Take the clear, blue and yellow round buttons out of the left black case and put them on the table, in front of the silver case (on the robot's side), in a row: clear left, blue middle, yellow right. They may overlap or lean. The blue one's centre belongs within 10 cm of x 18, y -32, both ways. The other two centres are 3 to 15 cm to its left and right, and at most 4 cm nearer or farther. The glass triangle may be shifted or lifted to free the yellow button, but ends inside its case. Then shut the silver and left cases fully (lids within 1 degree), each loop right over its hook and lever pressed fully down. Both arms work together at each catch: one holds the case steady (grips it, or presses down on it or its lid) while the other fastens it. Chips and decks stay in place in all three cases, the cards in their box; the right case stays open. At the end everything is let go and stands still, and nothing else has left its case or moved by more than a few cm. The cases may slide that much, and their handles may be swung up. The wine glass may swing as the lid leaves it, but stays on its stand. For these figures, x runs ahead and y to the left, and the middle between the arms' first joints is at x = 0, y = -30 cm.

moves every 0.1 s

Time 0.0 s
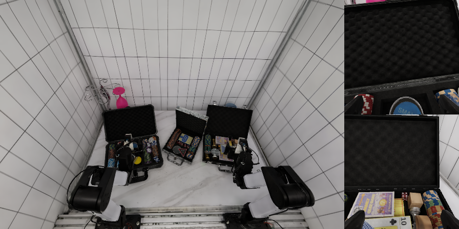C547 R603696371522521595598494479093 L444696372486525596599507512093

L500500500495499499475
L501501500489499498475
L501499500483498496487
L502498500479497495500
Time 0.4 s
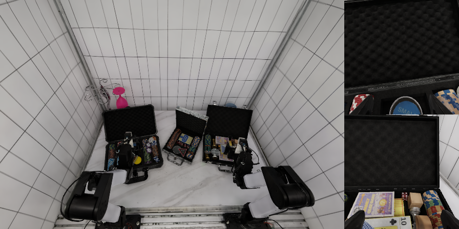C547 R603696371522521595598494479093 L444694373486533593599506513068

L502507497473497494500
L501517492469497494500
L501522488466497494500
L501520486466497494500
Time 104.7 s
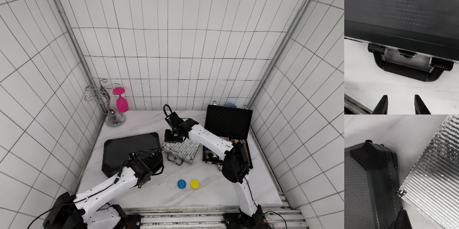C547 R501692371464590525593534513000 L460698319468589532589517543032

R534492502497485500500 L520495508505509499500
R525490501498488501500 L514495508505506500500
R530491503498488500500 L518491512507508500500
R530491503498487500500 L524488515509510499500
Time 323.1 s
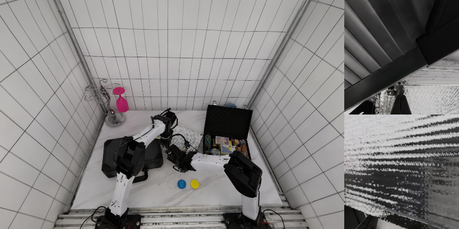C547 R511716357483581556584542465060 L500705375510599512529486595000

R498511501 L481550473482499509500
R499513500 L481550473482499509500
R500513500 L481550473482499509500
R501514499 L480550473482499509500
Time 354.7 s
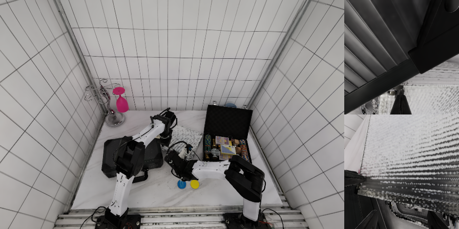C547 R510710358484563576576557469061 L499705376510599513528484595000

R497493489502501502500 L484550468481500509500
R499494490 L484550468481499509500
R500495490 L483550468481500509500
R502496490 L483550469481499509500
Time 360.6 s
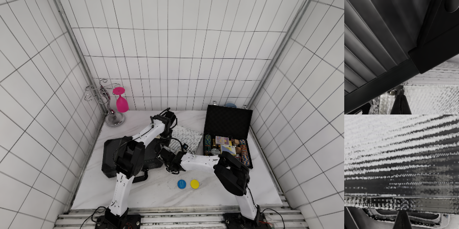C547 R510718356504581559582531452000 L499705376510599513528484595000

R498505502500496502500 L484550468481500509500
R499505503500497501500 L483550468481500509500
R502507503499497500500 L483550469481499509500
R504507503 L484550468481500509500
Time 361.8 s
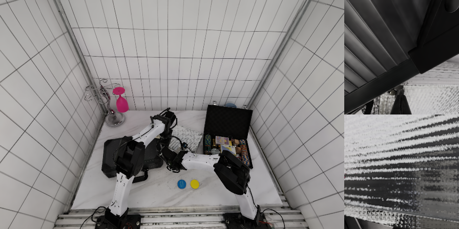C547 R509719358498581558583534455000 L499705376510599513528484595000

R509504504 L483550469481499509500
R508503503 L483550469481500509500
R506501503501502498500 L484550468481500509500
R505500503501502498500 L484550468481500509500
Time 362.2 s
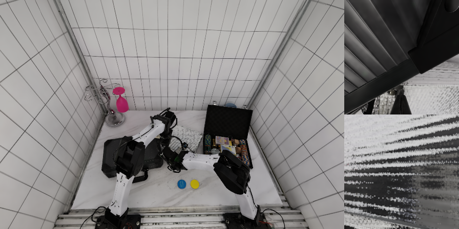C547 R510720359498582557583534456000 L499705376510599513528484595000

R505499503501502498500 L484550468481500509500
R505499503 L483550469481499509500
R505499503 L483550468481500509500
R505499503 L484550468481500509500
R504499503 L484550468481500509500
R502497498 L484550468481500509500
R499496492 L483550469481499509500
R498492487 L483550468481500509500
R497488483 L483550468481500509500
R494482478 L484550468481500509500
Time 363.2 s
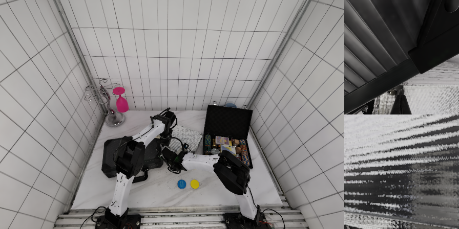C547 R512720357503581558583531453000 L499705376510599513528484595000

R491475474 L484550468481500509500
R488476477500498504500 L484550468481500509500
R484478480499497506500 L483550468481500509500
R481484481498495507500 L483550469481499509500
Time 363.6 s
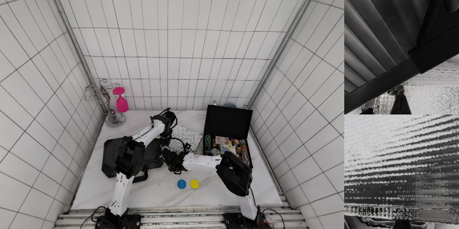C547 R515716356508579560582529451000 L499705376510599513528484595000

R480489482498495507500 L483550468481500509500
R479489482498494507500 L484550468481500509500
R479489482497494507500 L484550468481500509500
R481491484497494507500 L483550468481500509500
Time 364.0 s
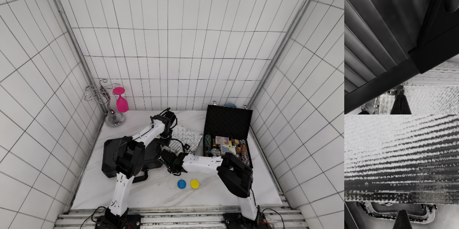C547 R513714354505579561583531453000 L499705376510599513528484595000

R487495489497496506500 L483550469481499509500
R493500494497498504500 L483550468481500509500
R497504497497499501500 L484550468481500509500
R499505498 L484550468481500509500
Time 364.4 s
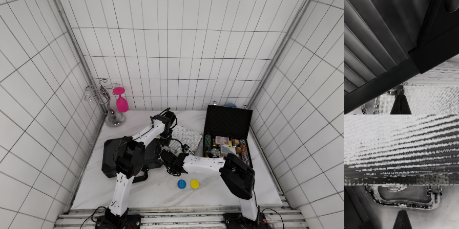C547 R510713352501581559582533454000 L499705376510599513528484595000

R500504499 L484550468481500509500
R500503500 L483550468481500509500
R501503500 L483550468481500509500
R501503501 L483550468481500509500
R501502501 L484550468481500509500
R501502501 L484550468481500509500
R501502501 L484550468481500509500
R500502501 L483550469481499509500
R500502501 L483550469481499509500
R500502501 L483550468481500509500
R500502501 L484550468481500509500
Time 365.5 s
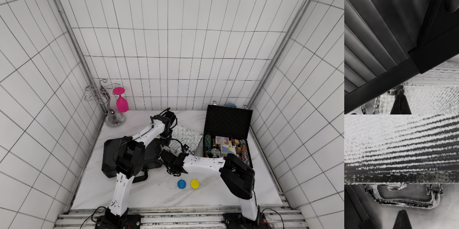C547 R510713352500581559582533454000 L499705376510599513528484595000

L484550468481500509500
L484550468481500509500
L483550468481500509500
L483550469481499509500
R500498501 L483550468481500509500
R507485497501500501540 L487538473484500507500
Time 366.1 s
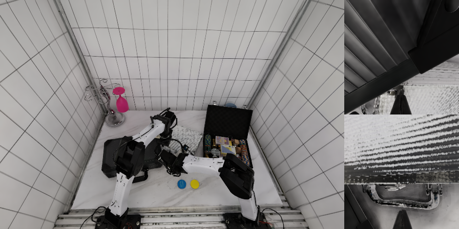C547 R510714352501581558583532454007 L499705376510599513528484595000

R514472493501500501540 L490527478487500505500
R526458487501500501540 L493516483490500503500
R537446483501500501531 L496504488492500502500
R543450481501500501523 L497496491494500501500
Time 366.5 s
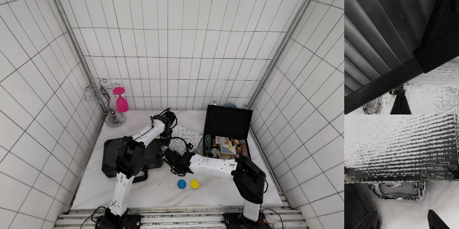C547 R516703348499581559582535454066 L499705375509599512528486595000

R544463481500500499508 L499488495496500500500
R546475480 L500482499499500499500
R546481481498499497500 L498475495
R546480481 L495469490
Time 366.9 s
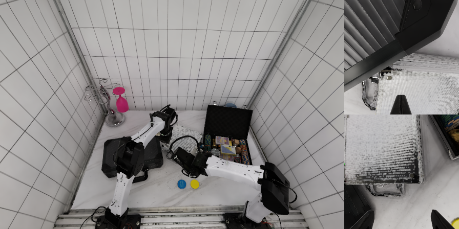C547 R529693343500581559582534453070 L500698377511599513528484595000

R540479483 L493467486496500500500
R526486488 L488467477496500500500
R514495492 L483469469496500500500
R507503494498498498500 L482469465497500500500
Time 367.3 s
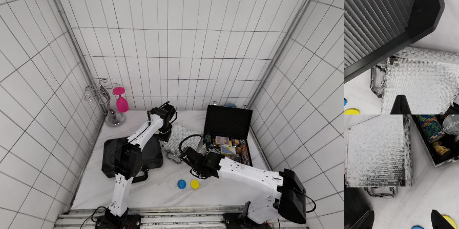C547 R536688341500580560582535454070 L498690372511599512528485595000

R506504495498498498500 L485475471
R505504495 L487482476
R505504495 L488489478497500501500
R503502496 L488492478496500501500
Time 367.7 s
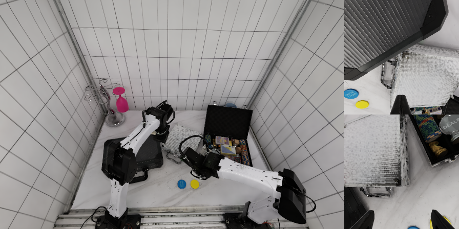C547 R537690340502581559583532454070 L495684367511599512528485595000

R501499498 L489491480
R500497499 L490490482
R500497500 L491491483
L492492484
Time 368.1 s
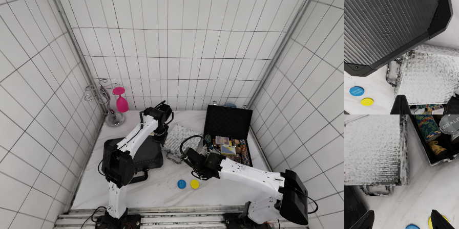C547 R537689340500581559583532455070 L493681364511599512528486595000

L492493485
L492493485
L493494486
L494495488
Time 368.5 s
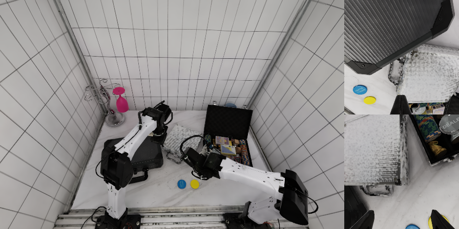C547 R537689340500581559583532455070 L492680362510599512528486595000

L494497490
L495498491
L495498491
L495498491
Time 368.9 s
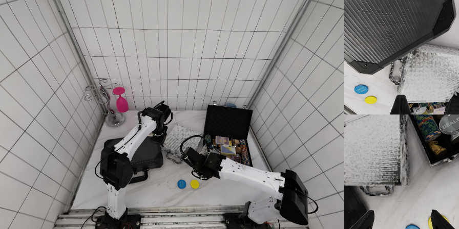C547 R537689340500581559583532455070 L492680361510599511528487595000

L496498493
L497498496
L498500499
hold
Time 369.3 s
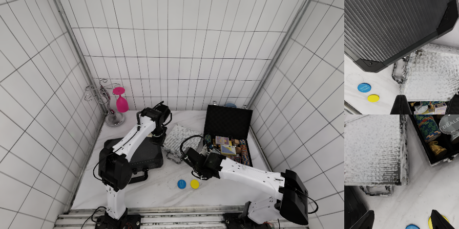C547 R537689340500581559583532455070 L491679359511599510528487595000

hold
hold
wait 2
L500500500500500500540
L501500500500500500540
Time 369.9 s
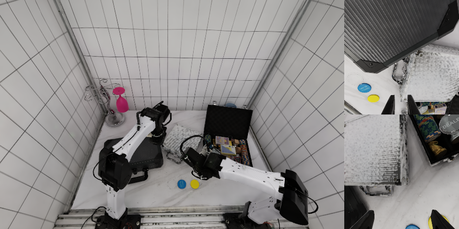C547 R537689340500581559583532455070 L491679359511599510528488595027

L501500500500500500540
L500500500500500500531
L501500500500500500523
L500500500500500500508
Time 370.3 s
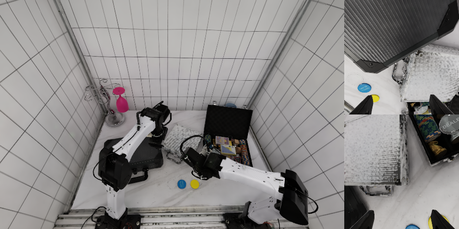C547 R537689340500581559583532455070 L491679359511599510528488595069

hold
hold
hold
hold
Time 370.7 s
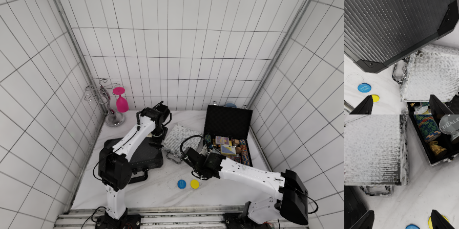C547 R537689340500581559583532455070 L491679359511599510528488595069

hold
hold
hold
hold
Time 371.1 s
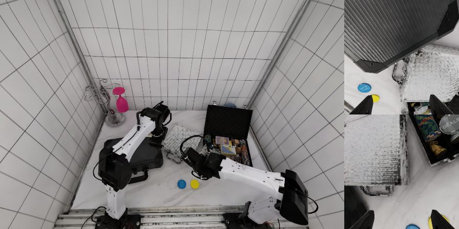C547 R537689340500581559583533455070 L491679359511599510528488595069

hold
hold
hold
hold
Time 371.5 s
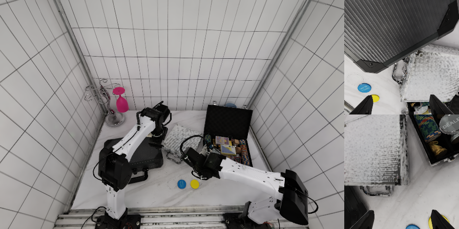C547 R537689340500581559583533455070 L491679359511599510528488595069

done
